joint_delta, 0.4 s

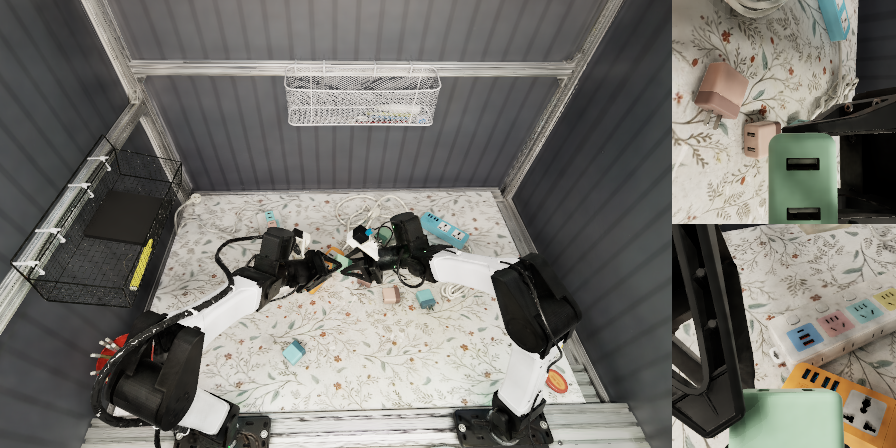R joints 27 108 64 6 -50 -25, 349 24 144, 9 92 -39, 98 -14 -11, 39. L joints -22 86 48 -1 35 -53, 328 63 158, 36 -78 -52, 2 -55 84, 46. Camera -114 66 874, 64 -2 -77, -3 -100 0

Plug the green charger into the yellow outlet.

R500500500500500500461 L488546529534479489501
